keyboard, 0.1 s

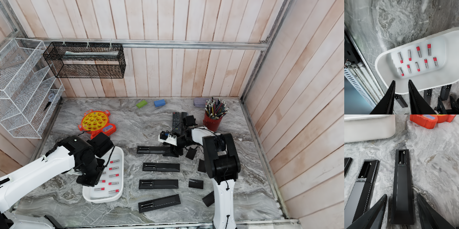R -7 858 484, -77 64 0, 1 1 100, 60. L -278 762 289, -7 100 1, 18 0 98, 27. Camera 879, 3 77 64, 100 -3 0

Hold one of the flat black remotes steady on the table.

R> x1 L> x1
